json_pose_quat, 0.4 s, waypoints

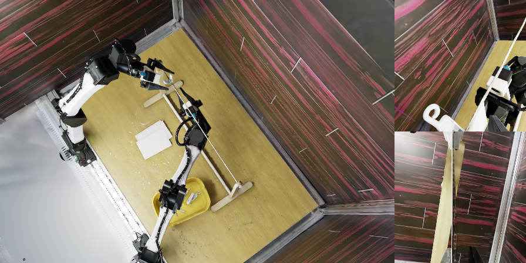R 485 153 318, 0 93 37, 98 -7 18, 15. L 451 167 464, 62 -73 -29, -77 -50 -39, 54. Camera 261 -276 1675, 13 19 -97, 82 -58 0
{"right": {"position": [0.485, 0.153, 0.318], "rotation": [0.527, -0.356, -0.431, -0.640], "gripper": 0.015}, "left": {"position": [0.451, 0.167, 0.464], "rotation": [0.131, 0.644, -0.482, 0.580], "gripper": 0.054}}

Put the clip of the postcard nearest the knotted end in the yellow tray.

{"right": {"position": [0.485, 0.153, 0.319], "rotation": [0.524, -0.357, -0.430, -0.643], "gripper": 0.014}, "left": {"position": [0.454, 0.167, 0.462], "rotation": [0.138, 0.647, -0.478, 0.577], "gripper": 0.055}}
